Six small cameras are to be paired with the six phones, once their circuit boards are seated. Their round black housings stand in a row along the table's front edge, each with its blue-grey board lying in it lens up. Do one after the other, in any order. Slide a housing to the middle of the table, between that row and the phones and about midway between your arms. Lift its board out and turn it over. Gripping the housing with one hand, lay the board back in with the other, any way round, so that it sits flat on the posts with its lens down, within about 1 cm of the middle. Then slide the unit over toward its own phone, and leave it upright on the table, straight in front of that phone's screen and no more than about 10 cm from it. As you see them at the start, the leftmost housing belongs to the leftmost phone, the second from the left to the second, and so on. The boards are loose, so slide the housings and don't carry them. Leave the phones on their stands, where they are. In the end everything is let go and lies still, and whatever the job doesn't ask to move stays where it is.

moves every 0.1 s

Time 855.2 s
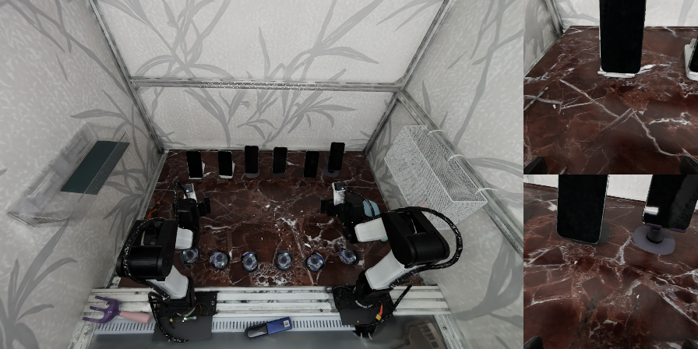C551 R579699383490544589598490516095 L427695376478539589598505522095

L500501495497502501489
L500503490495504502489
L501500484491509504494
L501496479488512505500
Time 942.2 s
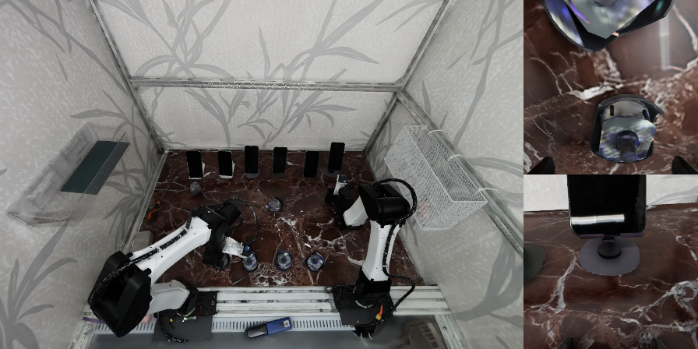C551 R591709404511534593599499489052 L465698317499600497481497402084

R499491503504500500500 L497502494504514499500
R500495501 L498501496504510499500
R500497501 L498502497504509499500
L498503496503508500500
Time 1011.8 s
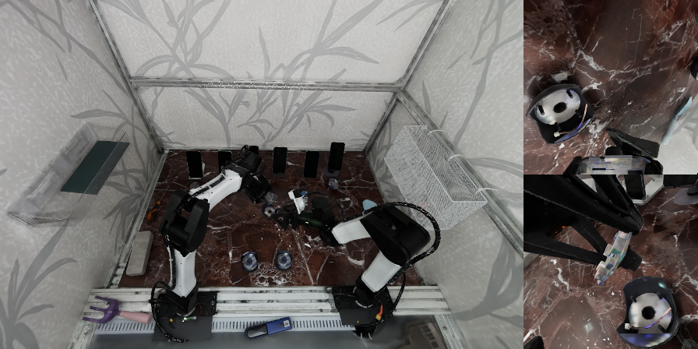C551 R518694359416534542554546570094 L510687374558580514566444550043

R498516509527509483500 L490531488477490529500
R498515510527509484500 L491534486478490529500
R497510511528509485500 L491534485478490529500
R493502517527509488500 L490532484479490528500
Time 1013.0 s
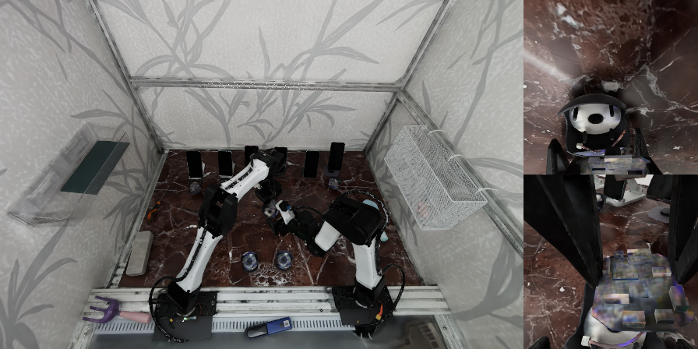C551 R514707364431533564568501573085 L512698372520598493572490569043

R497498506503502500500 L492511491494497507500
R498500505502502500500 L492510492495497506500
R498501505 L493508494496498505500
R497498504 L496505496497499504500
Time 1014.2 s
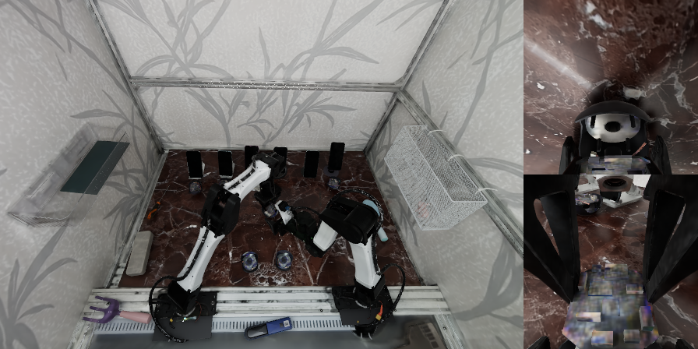C551 R514708365432532566569499572085 L510701370514598488571499571043

hold
hold
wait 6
R500499500500500500474 L499502501500501499500
R500500500500500500474 L499505501500503499500
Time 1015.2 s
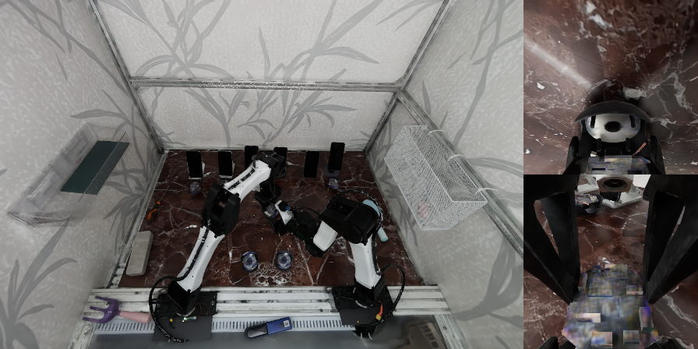C551 R514708366432532566570499572073 L510701370514598488571499571043

R500499500500500500486 L499509500
L500511498
L500512498
L501510500
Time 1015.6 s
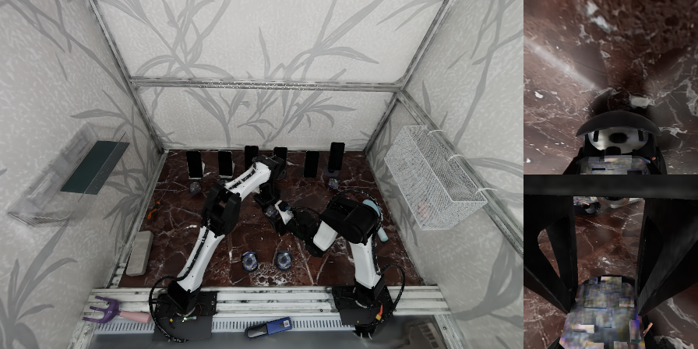C551 R514708366432532566569499572063 L509704369513598487572500569043

R500500500500500500506 L502508501
L502506502
L502504502
L503502503
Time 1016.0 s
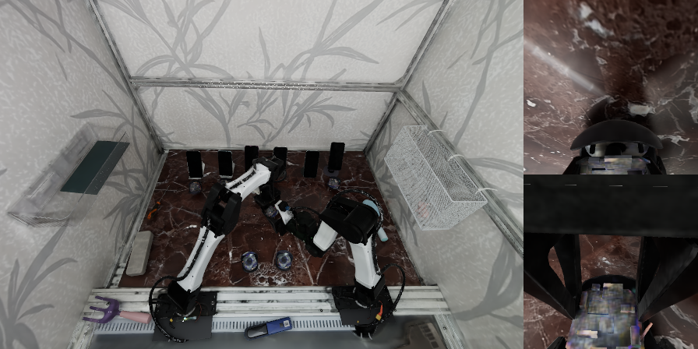C551 R514708366432532566569499572063 L510706369514598487573499569043

L502502502
L502502501
L502502501
L502502501
L502502501
L502502501
L501502501
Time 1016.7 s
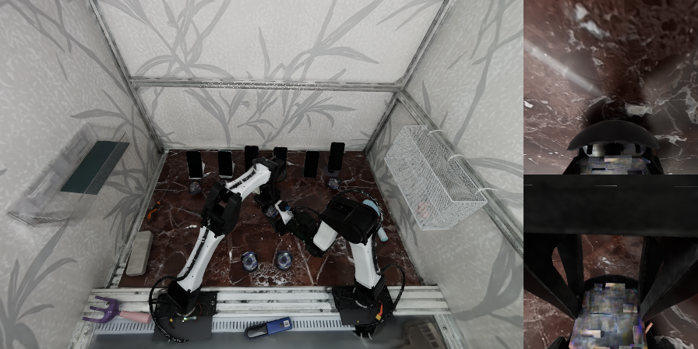C551 R514708366432532566569499572063 L510706370514598488573498569043

L501502501
L501502500
L500502500
hold
L500502500
L500502500
L499502500
L499502500
L499502500
L500502500
hold
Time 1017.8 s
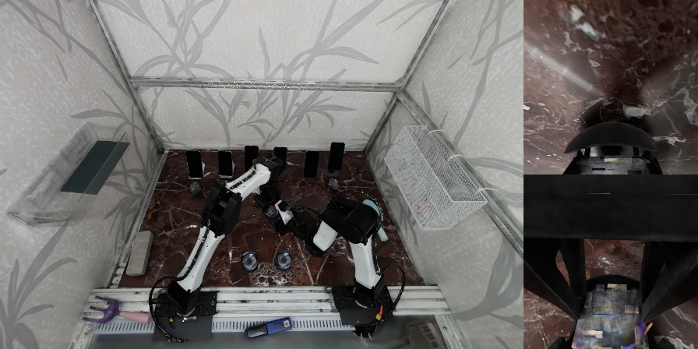C551 R514708366432532566569499572063 L510707370514598488573498568043

hold
hold
hold
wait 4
L500499500501500500514
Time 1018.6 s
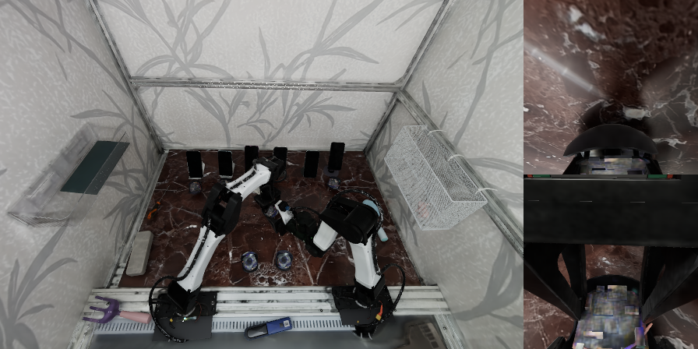C551 R514708366432532566569499572063 L510707370514598488573498568045

L500499500501500500512
L499499500501500500507
hold
hold
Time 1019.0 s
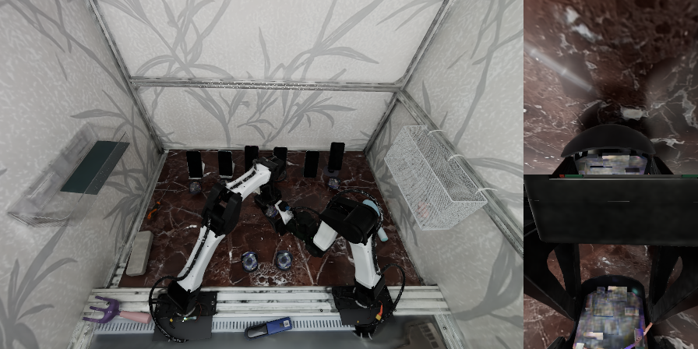C551 R514708366432532566569499572063 L510707370514598488573498568054

L499499498
R499498501 L499495500
R499497501501500501500 L500489502
R499497501 L499485503
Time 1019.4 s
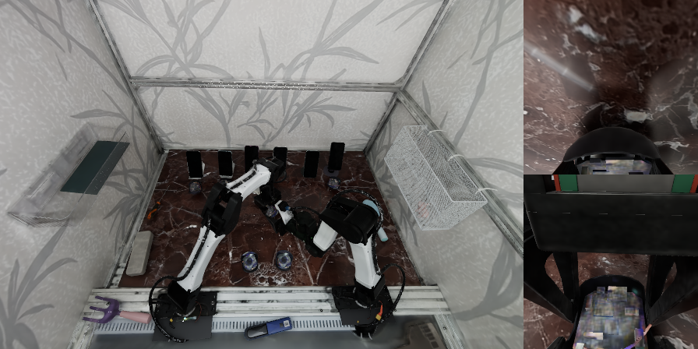C551 R514708366432532566569499572063 L510707370514598488573498568054

R499497501 L499482504
R499497501 L493477505501499500500
R499497501 L488471506
R499497501 L478467500
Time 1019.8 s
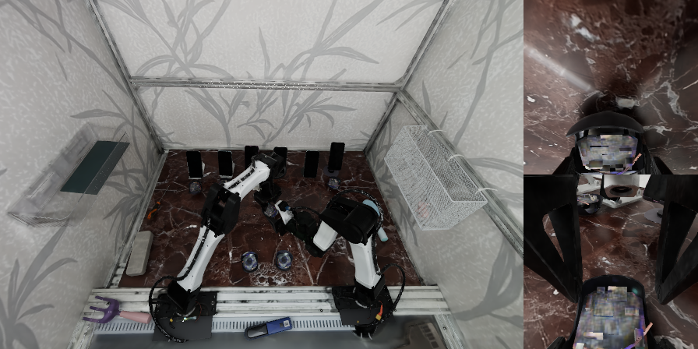C551 R514708366432532566569499572063 L509702372515598489573496569054

R499497501 L470463494502501502500
R499497501 L470466489502502502500
R502497503501501501500 L466471485504506503530
R504497505 L462479485507508504530
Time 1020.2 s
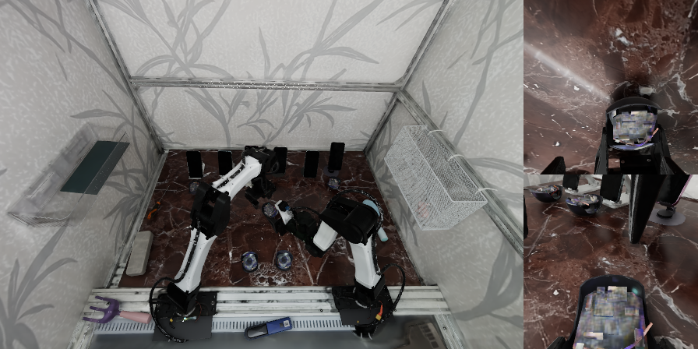C551 R514708366432532566569499572063 L502694370515598490573496568068

R505498506500502501500 L464488488507508504516
R506498506 L474491484510511504500
R508498508500503500500 L486492479512515504500
R508499508500503500500 L492493476511515504500
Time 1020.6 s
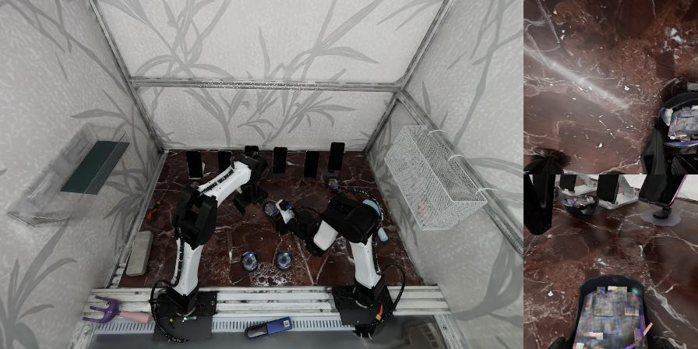C551 R515708366433532567570499571063 L491692361510599492579497561084

R512499511500505500500 L499493474512517504500
R517498515500506500500 L503495472512517503500
R520498517500507500500 L502497470511516504500
R525499521500508500500 L502498469510515503500
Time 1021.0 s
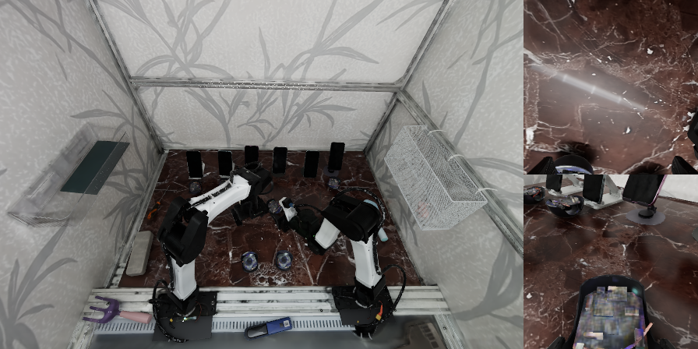C551 R518708370436532570573499568063 L491692348506600497588496547084

R528499522500509500500 L503499470509514502500
R530498523500510500500 L502502468507513502500
R532498522500510501500 L503503467505511501500
R532499521500510501500 L504505466504510499500
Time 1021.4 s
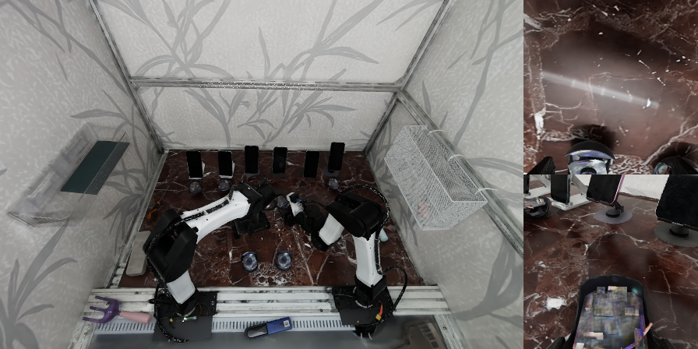C551 R528708377444532577580499559063 L491693334504600500595496532084

R533499521500510500500 L504505464503508499500
R525498515500507500500 L504503475503505498500
R528499515500508500500 L504504474502505499500
R532499517500509500500 L504506471502506499500
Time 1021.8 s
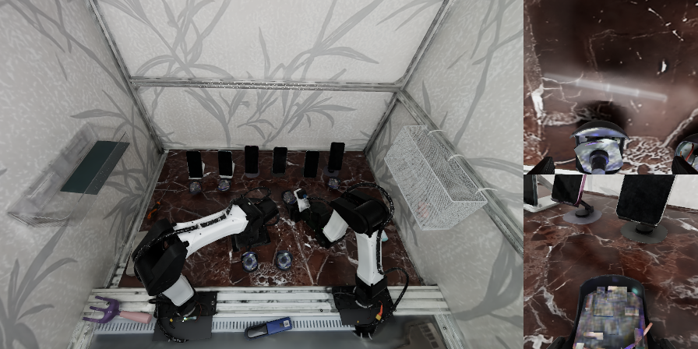C551 R537708383451532581586499552063 L492696323504600500597496523084

R535498518500510500500 L502507468501507500500
R539499518500511500500 L503506473501506500500
R540498517500511501500 L502506483501504500500
R537498514500510501500 L502506489501503501500
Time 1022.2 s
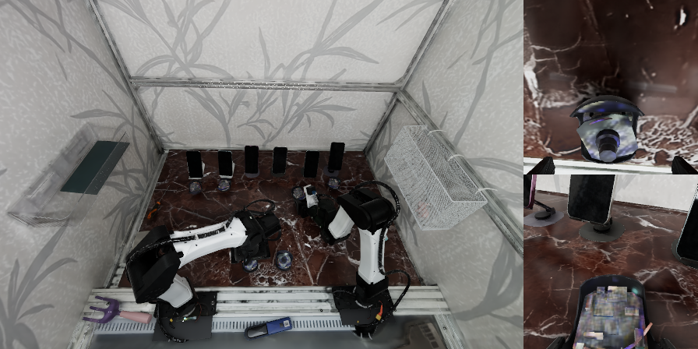C551 R549708388461532587591499541063 L492698314503600498599497515084

R534501513499509500500 L501504494
R528502511499507500500 L502500498
R524503510498506500500
R520505509498505500500
